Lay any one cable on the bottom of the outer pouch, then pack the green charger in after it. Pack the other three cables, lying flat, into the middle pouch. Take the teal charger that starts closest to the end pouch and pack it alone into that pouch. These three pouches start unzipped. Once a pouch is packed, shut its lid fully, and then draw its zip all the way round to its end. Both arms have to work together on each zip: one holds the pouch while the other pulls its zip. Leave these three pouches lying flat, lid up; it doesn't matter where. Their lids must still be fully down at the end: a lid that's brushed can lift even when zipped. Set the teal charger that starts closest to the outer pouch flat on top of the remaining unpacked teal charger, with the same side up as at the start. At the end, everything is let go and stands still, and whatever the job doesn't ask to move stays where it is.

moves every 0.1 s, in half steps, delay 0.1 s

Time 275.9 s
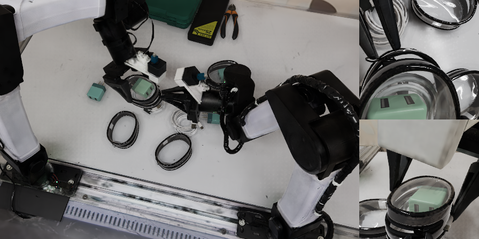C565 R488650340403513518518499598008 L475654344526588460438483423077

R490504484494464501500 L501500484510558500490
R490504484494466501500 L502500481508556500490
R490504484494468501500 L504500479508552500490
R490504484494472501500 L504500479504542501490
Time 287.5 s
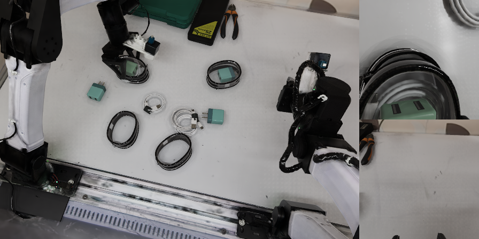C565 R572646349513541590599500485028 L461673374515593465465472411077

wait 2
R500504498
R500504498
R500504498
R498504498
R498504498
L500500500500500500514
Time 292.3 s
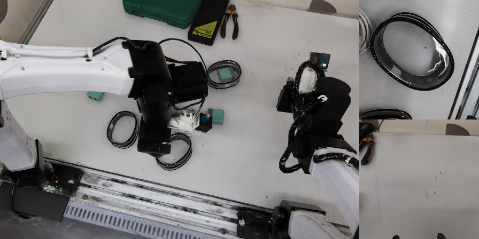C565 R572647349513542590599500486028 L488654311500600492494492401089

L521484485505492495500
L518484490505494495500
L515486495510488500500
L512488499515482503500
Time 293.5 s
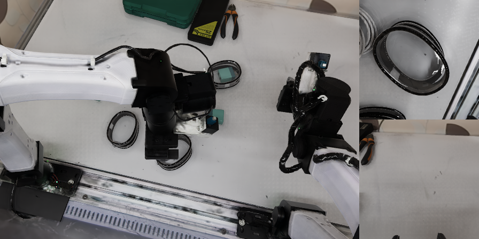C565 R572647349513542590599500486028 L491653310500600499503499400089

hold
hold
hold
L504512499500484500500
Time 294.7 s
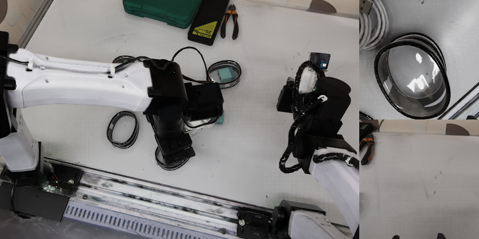C565 R572647349513542590599500486028 L494660310498600499547500412089

L510546500500458498500
L508542500500466498500
L508536500502474498500
L506532501502482498500
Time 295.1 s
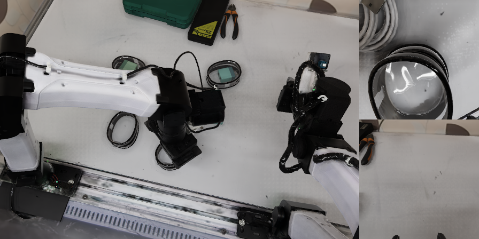C565 R572647349513542590599500486028 L495665310498600499561500421089

L502530502500488498500
L500530502500492498500
L498530500
L498528500
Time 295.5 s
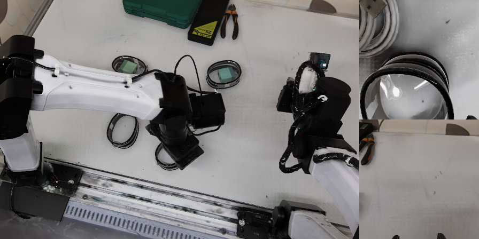C565 R572647349513542590599500486028 L496669310499600499566500425089

L498520500
L498516500
L496512501
L494512501
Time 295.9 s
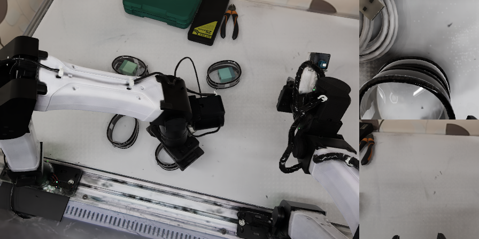C565 R572647349513542590599500486028 L497670310500600499566500425089

L494512501
L494512499
L494508499
L498504500
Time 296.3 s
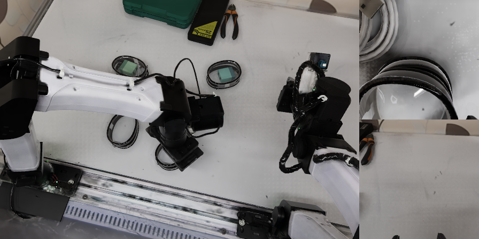C565 R572647349513542590599500486028 L496671309499600499566500425089

hold
hold
hold
hold
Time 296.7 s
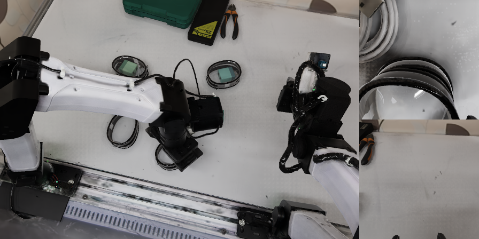C565 R572647349513542590599500486028 L496671310499600499566500425089

hold
L500500498500500502476
L500500498500500502476
L500500500500500500486
L498500502500500500494
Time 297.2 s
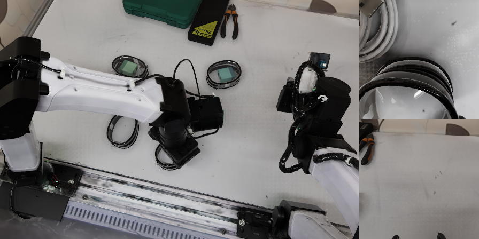C565 R572647349513542590599500486028 L496671310499600499566500425072

L498500500500500500494
L500500500500500500494
L501498496500508502504
L505494495500514502500
L512494489500526500500
L519494484500538500500
L515492485492532493500
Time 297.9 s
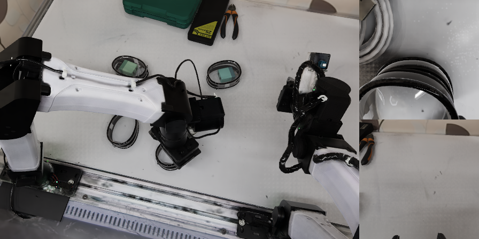C565 R572647349513542590599500486028 L497671309499600499562500422072

L509488492483524489500
L504482497470514482500
L502476500459510472500
L502474498452508467500
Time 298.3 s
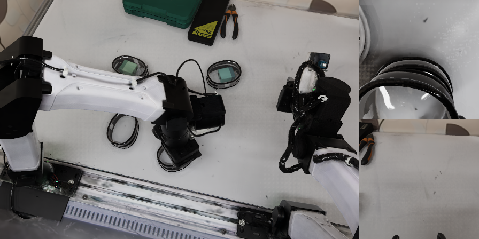C565 R572647349513542590599500486028 L497670309504599489555489417072

L502474498451508463500
L503472495451508463500
L505470493451508461500
L505470493451508461500
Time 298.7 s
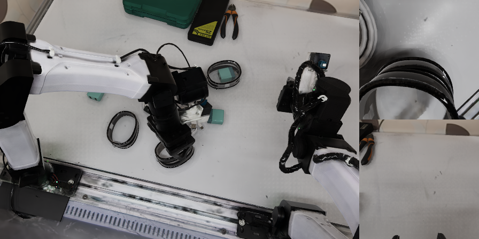C565 R572647349513542590599500486028 L496668311518592466553462424072

L505470493451508459500
L505470493448508458500
L507470492448508456500
L505474493448508456500
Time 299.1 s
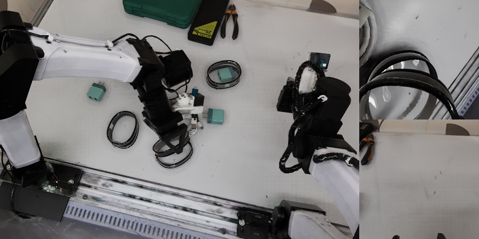C565 R572647349513542590599500486028 L495666313531578446546438436072

L502476491448508458500
L498478492448508458500
L497480495449508460500
L498482492463506469500
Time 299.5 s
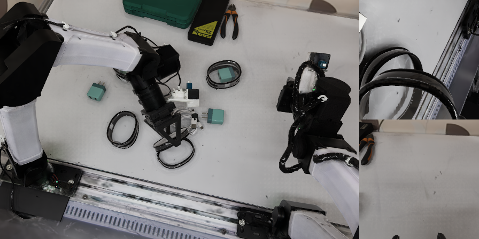C565 R572647349513542590599500486028 L495665314543556429533417455072

L500484490477506480500
L500486490491504488500
L500488490494504493500
L500488492495502495500
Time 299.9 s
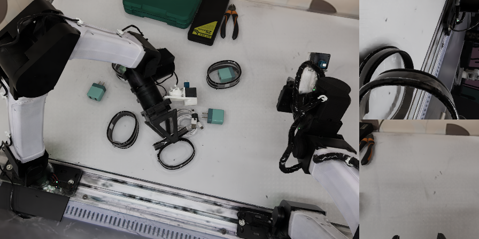C565 R572647349513542590599500486028 L495664314546548425527412461072

L502488491495502495500
L503488493495502495500
L503490495495500497500
L504492499
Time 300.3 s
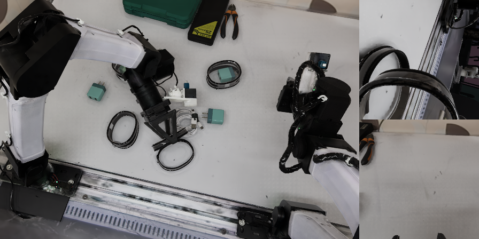C565 R572647349513542590599500486028 L494664313545546424526411462072

L504494501
L504496501
hold
hold
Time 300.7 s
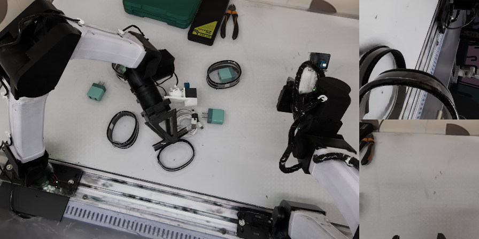C565 R572647349513542590599500486028 L495663313546545423525411463072

hold
hold
L500500502502500500522
L500500502502500500522
L500500502502500500515
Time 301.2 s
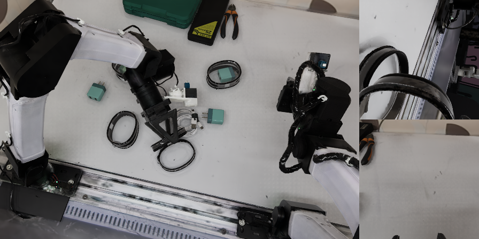C565 R572647349513542590599500486028 L495663313546545423525410463092

hold
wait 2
L494504511
L486510523
L480500533
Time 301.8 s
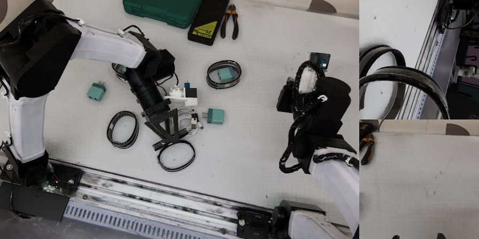C565 R572647349513542590599500486028 L495662314546545423524410462092

L471494539
L471482527508502509500
L474476512515504515500
L480478494525504523500
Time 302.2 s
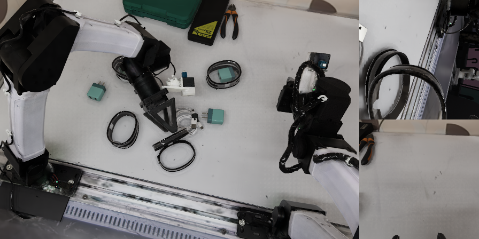C565 R572647349513542590599500486028 L494661319548545425524411461092

L488474490534504526500
L495480487543502530500
L498494490548498533500
L497508495551496536500
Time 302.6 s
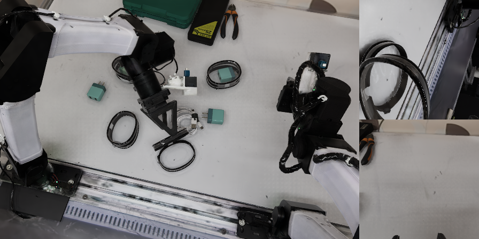C565 R572647349513542590599500486028 L494656316539563433531422445092

L496516499553494536500
L495522505553492538500
L494524511556490535500
L494522520558490535500
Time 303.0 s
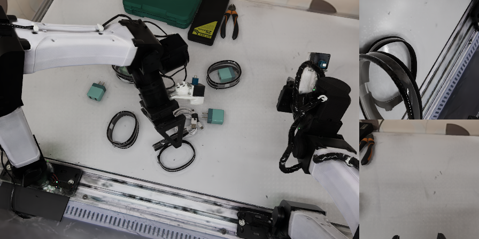C565 R572647349513542590599500486028 L494657312526582449541443429092

L495518526560490532500
L496514531561492530500
L497510535563492528500
L495508534563492528500
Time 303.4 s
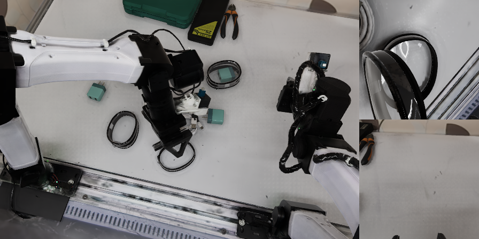C565 R572647349513542590599500486028 L494661311512595471547469418092

L492510532563492530500
L490510531562492532500
L490512531562490534500
L490514529558490533491
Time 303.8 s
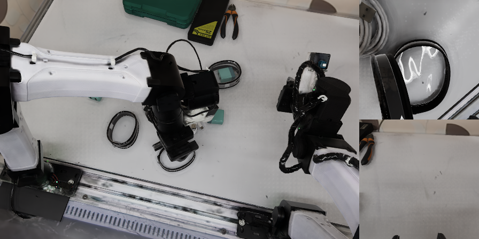C565 R572647349513542590599500486028 L496661311500600496548496413092

L489510525556490531491
L489506525548490527495
L487502527537492519500
L484500530527492513500
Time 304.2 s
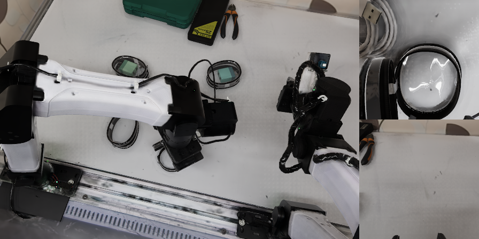C565 R572647349513542590599500486028 L497663310489598514548518414085

L484498530520494508500
L487498527516496507500
L491498524513496505500
L490498522513496505500
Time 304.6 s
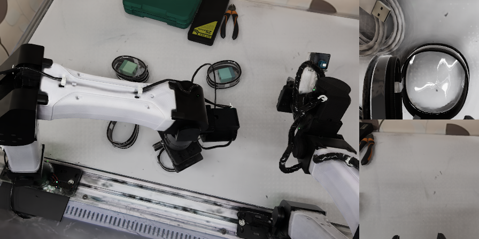C565 R572647349513542590599500486028 L495663311487598518549522416085

L494500520511498504500
L495500515507498503500
L498502509
L499500504
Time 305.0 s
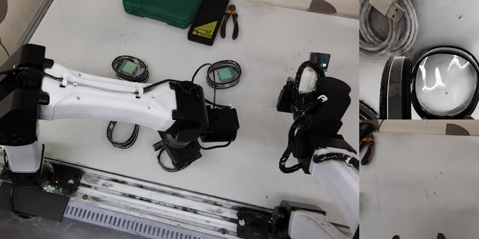C565 R572647349513542590599500486028 L495663313485596522549527417085

hold
hold
hold
L500500500500500500460
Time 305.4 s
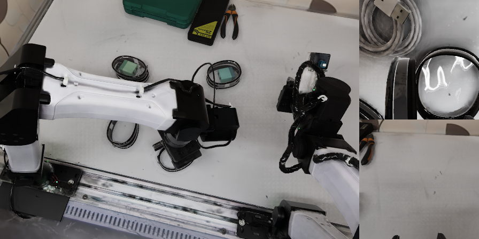C565 R572647349513542590599500486028 L495663313485596522550527417085

L500500500500500500460
L500500498500500500462
L500500498500500500483
L500500498500500500491
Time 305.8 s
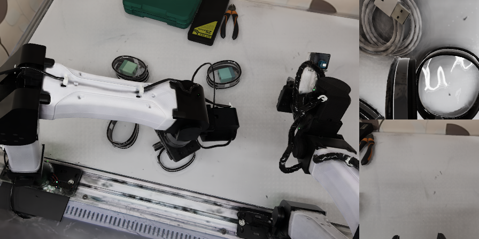C565 R572647349513542590599500486028 L495663313485596522550527417030

L500502500
L500502500
hold
L500500500500500500493
L500496498500500500493
L500494500500500500492
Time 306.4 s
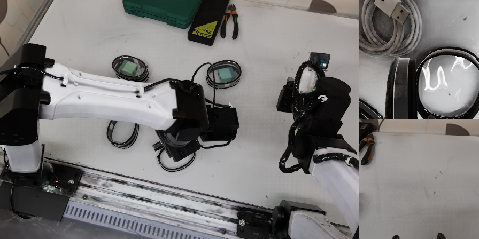C565 R572647349513542590599500486028 L495663313485596522550527418023

L500490500500500500495
L502486500500500500493
L502482498500500500495
L500476498500500500491
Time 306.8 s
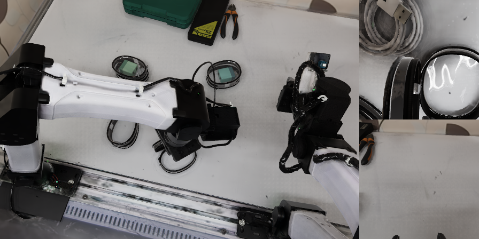C565 R572647349513542590599500486028 L495661314485596523550527418016

L498470498498500500493
L498472498489500494493
L500474498479500488494
L502480498472502483490
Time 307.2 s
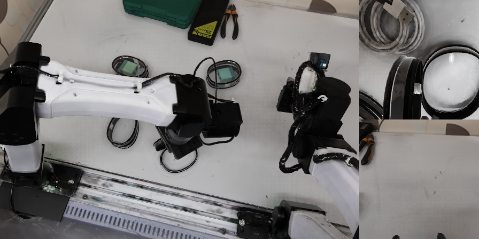C565 R572647349513542590599500486028 L495659314485597520551525418016

L505480493466504476490
L507482486466506472490
L511486483463508471490
L517490484463508469490
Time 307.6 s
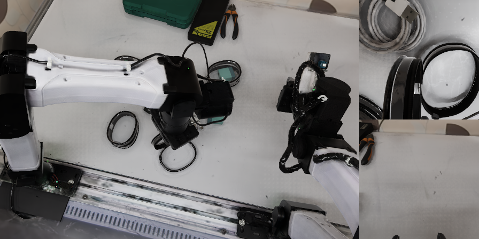C565 R572647349513542590599500486028 L494658315491599505555509417016

L519492484463508469490
L521490483462508467490
L523488481464508467490
L525486481464508465490
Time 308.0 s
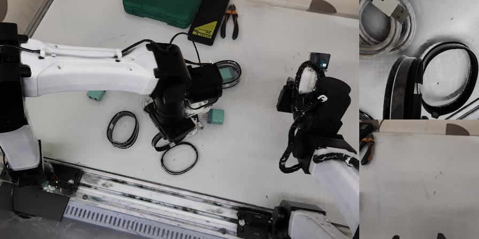C565 R572647349513542590599500486028 L494660316500599489556491417016

L525486481464508465490
L523490483473508469490
L521494483483508475490
L519496484490510480490
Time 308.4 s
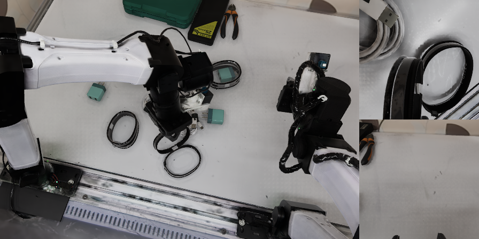C565 R572647349513542590599500486028 L495661315507597477555477420016

L517494484494508481490
L514498489497508484490
L512502489497506484490
L512500491497506486490
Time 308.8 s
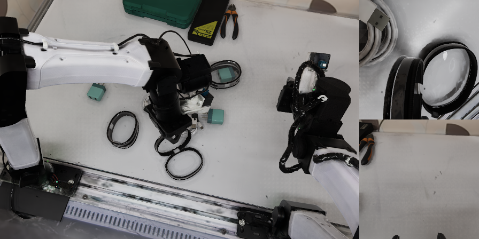C565 R572647349513542590599500486028 L496663315510596475553474420016

L512498489497506486490
L511498492496506489490
L508498490496506489490
L508498490496506491490
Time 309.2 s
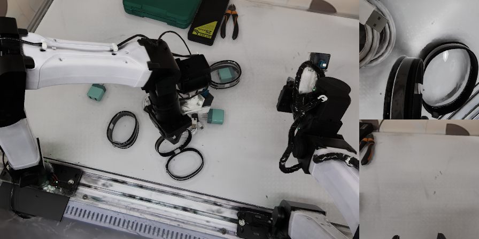C565 R572647349513542590599500486028 L496663314511596475553473420016

L508498490496506491490
L508498490496506491490
L506496491498504492490
L505496493499504494490
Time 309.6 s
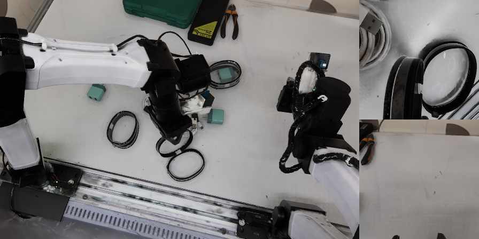C565 R572647349513542590599500486028 L497663314513596474552471419016

L504496497
L502496500
L500496500
L500496500
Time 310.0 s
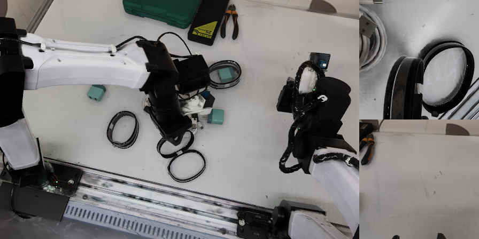C565 R572647349513542590599500486028 L497663314514595473550469419016

L500496500
L500496500
L500496500
L500496500
L500496500
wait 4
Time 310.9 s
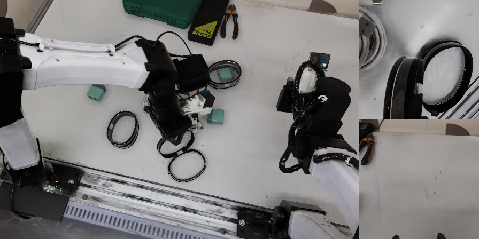C565 R572647349513542590599500486028 L497663314515595473550469419016

hold
L500500500500498500531
L500500500500498500531
L500500500500498500523
hold
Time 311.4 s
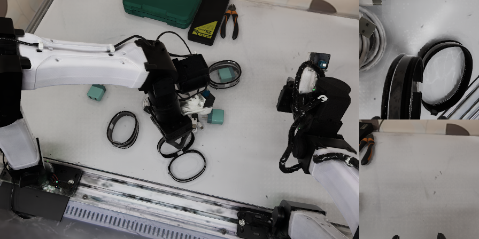C565 R572647349513542590599500486028 L497663314515595473550469419045

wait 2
L495478507
L493456514
L492434518
L493420526
L495432526502510500500
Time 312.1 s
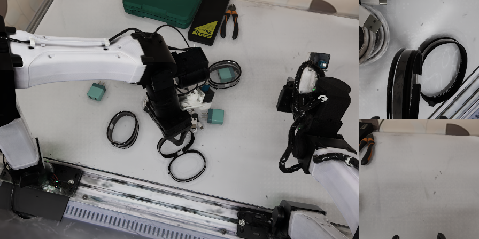C565 R572647349513542590599500486028 L497657315516595474551469420045

L492450522502518502500
L494468520505534503500
L496484519507544505500
L499498523509552506535
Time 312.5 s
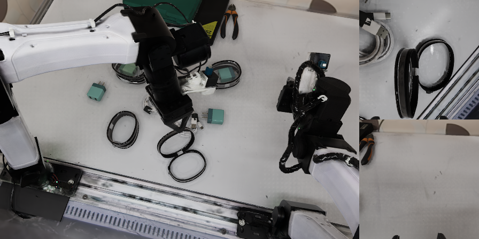C565 R572647349513542590599500486028 L498646319517595475541470414045

L497510523512556508535
L495516526512558510518
L498514527514560507500
L499514527513560505500
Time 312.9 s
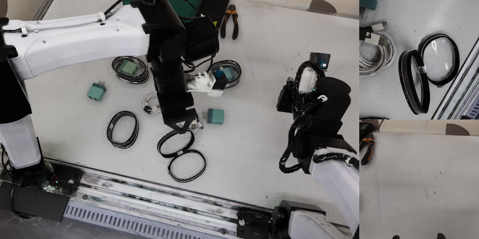C565 R572647349513542590599500486028 L499646322511597477518475405080

L499514527513560505500
L499514527513560505500
L501516526513560505500
L501518526513560505500
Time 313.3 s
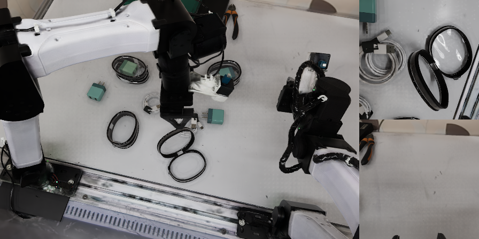C565 R572647349513542590599500486028 L500645325507598481495481402080

L503518526514562507500
L503528526514562507500
L503538526513562505500
L501550524513558505500
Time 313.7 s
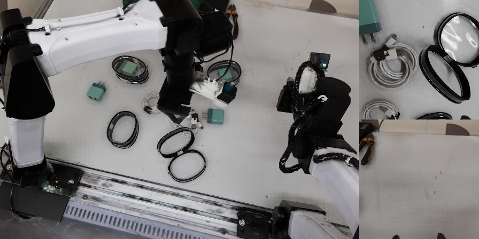C565 R572647349513542590599500486028 L501646328504599486470488405080

L505556523511552506500
L506560521511546506500
L508550517507534505500
L509544512507528505500
